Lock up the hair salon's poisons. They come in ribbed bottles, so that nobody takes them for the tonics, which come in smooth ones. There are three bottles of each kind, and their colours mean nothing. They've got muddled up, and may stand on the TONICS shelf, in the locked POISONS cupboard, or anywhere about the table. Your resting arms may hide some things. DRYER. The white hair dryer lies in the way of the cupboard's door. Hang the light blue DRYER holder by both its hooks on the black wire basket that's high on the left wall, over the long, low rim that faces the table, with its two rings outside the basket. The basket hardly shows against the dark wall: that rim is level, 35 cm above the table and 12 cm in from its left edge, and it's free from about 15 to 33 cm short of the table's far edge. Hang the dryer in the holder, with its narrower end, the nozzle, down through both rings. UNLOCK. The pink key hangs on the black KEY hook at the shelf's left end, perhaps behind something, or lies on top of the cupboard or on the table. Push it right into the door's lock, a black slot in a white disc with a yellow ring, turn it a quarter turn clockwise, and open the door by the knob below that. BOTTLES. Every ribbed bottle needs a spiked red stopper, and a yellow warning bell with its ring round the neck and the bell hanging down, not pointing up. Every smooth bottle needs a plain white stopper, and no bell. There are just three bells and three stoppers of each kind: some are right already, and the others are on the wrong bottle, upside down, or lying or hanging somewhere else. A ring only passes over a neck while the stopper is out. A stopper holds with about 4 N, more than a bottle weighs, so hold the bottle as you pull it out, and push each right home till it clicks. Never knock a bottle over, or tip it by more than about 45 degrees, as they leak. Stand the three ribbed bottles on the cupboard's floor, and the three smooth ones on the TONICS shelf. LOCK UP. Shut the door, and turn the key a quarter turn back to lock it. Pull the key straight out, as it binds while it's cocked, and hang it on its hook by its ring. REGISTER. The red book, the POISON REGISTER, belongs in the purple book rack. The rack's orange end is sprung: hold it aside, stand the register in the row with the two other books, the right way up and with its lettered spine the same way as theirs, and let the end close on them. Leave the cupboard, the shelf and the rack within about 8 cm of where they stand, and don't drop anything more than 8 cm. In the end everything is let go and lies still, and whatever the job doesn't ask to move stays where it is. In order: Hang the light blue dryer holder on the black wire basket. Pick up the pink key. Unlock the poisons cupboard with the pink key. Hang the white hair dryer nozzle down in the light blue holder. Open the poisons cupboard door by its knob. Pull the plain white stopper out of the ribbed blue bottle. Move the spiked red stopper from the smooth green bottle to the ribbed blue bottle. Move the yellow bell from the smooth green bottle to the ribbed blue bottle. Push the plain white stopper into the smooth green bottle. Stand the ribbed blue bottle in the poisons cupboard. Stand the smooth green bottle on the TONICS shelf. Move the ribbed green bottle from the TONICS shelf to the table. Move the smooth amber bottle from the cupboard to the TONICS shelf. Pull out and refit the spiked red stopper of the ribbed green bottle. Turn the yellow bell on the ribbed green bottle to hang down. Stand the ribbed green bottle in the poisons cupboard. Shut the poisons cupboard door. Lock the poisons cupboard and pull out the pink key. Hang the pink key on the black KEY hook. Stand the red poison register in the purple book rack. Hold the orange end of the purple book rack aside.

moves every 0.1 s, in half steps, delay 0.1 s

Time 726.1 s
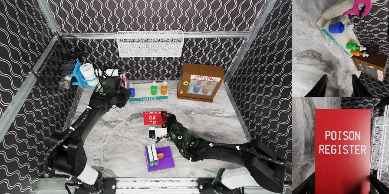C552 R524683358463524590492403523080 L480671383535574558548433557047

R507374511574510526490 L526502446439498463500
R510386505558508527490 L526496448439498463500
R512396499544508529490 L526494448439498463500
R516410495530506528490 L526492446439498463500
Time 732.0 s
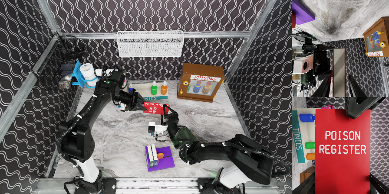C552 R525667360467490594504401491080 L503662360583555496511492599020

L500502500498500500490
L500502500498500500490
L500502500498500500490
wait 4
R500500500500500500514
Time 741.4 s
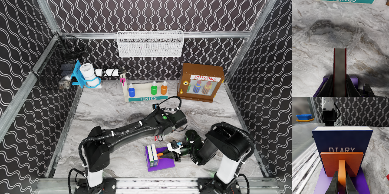C552 R520708313403517481481501598010 L517685342489586549598502518020

R500500502500502500491
hold
hold
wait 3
R516500505
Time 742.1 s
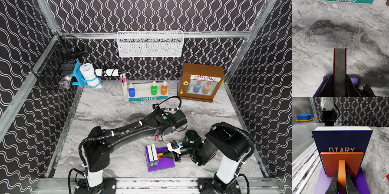C552 R520708313403518482481501598010 L517685342489586549598502518020

R533500507
R547500506
R557500508
R557500508 L504500480
R557500508 L511502459
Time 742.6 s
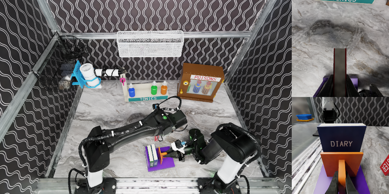C552 R528708314403518482482500598010 L517685341490586549598502518020

R540500503 L515504441
R524498500 L513502435
R510498499 L506500429
R506498498 L500498426500492502490
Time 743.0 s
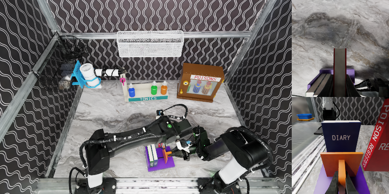C552 R531708315403518482482500598010 L522686331493587549599500515020

R506498498 L496498422502492504490
R506498498 L497500418496494502490
R504498498 L497506418490498503490
L503512413484502501490
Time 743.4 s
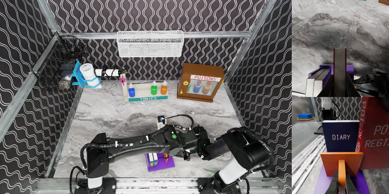C552 R532708315403518482482500598010 L524686319492585552599500516020

L496506444492496503490
L493504464494494502490
L492510475496494502490
L492514479498496504490
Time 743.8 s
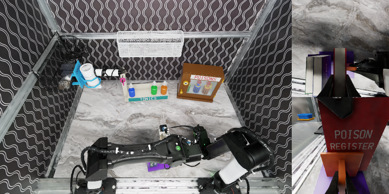C552 R532708315403518482482500598010 L525686313493586550599499517020

L491518485498496506490
L491516491498496506490
L492518495498498506490
L492520497
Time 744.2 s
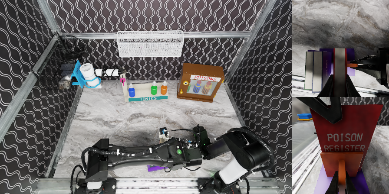C552 R532708315403518482482500598010 L524688312492586550598499518020

L494524498
L496520498
L498514498
L496510498
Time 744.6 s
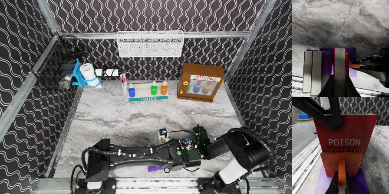C552 R532708315403518482482500598010 L524690312491586550598500518020

L496510498
L496510498
L496510498
L496510498
L496510498
L496510498
L496510498
L496510498
L498504500498498502514
L502500500498498502508
L502498500498498502505
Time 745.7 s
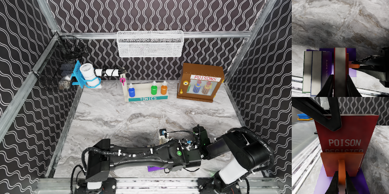C552 R532708315403518482482500598010 L524690312491586550598500518030

hold
R490500497 L500472502
R477498494 L498450504
R469498494 L485432509
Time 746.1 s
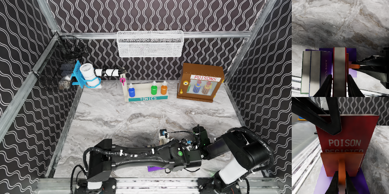C552 R531708315403518482481500598010 L525689312491586550598500518028

R470498496 L469432513
R476498498 L463446511
R482498497 L459448513
R486498499 L459446513
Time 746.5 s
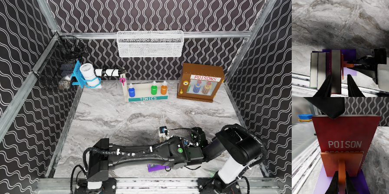C552 R528708314403517481481500598010 L523685313489586549598502519028

R488498499 L457450513
R490498499 L457458511
R490498499 L459470509
R492498501 L462474507
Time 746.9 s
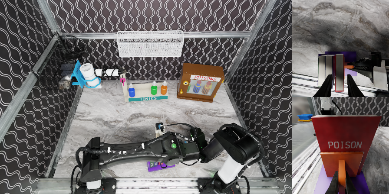C552 R527708314403517481481500598010 L519680314491586550598499519028

R492498501 L464474507
R492498501 L462474507
R490498499 L463472509
R492498501 L468474507
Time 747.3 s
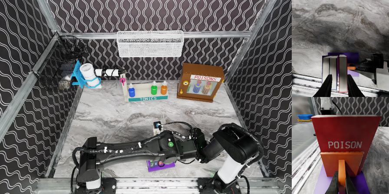C552 R526708314403517481481500598010 L517679315491586550598500519028

R494498500 L476478504
R494498500 L478482502
R494498500 L480482502
R496498500 L480482502
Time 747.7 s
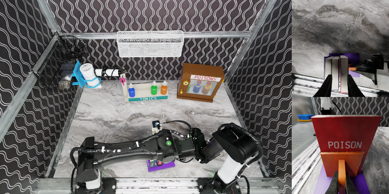C552 R526708314403517481481500598010 L516678315491586550598500519028

L480482502
L482482501
L488488501
L496494500
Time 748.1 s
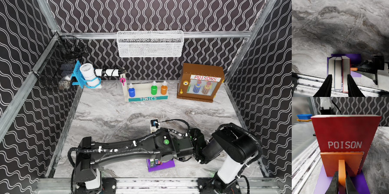C552 R525708314403518482481500598010 L513676316490586550598501518028

hold
hold
L504500500
L504500502
L504500502
L504498502
L504500500
L504500500
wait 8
R498500500500498500527
R500500500500498500527
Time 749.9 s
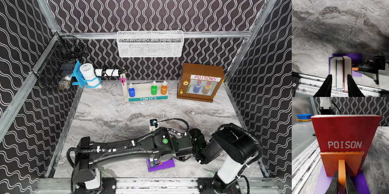C552 R525708314403517481482502598016 L513676316490587549598501518028

R500502502502500500520
R500514506
R517510511504504496500
R535504515504504496500
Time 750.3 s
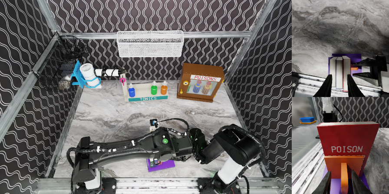C552 R526706313403516479480503598035 L513676316490587549598501518028

R531500512
R545476506
R558462499500496496500
R550468498
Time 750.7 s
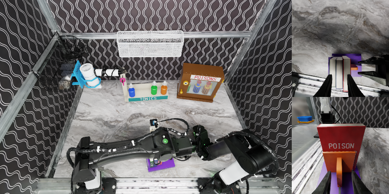C552 R532701318403516484484497599035 L513676316490587549598501518028

R532490479492494495500
R519514464483492493500
R511518467486494495500
R507510481492496499500
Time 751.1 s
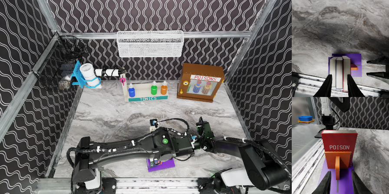C552 R536699317403518482482500598035 L513676316490587549598501518028

R503504492
R502502496
hold
hold
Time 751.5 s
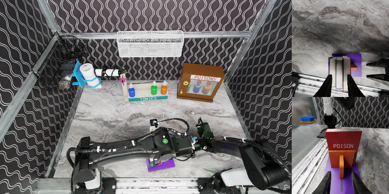C552 R536700316403518481481501598035 L513676316490587549598501518028

hold
hold
hold
hold
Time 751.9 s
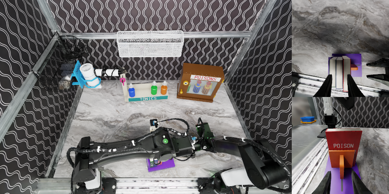C552 R536700316403518481481501598035 L513676316490587549598501518028

hold
hold
hold
hold
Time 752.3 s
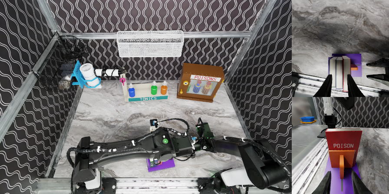C552 R536700316403518481481501598035 L513676316490587549598501518028

hold
hold
hold
hold
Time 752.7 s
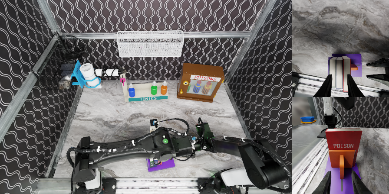C552 R536700316403518481481501598035 L513676316490587549598501518028

hold
hold
hold
hold
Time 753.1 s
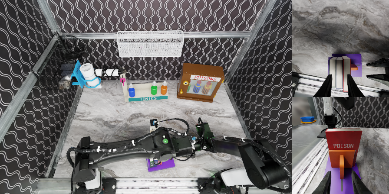C552 R536700316403518481481501598035 L513676316490587549598501518028

done
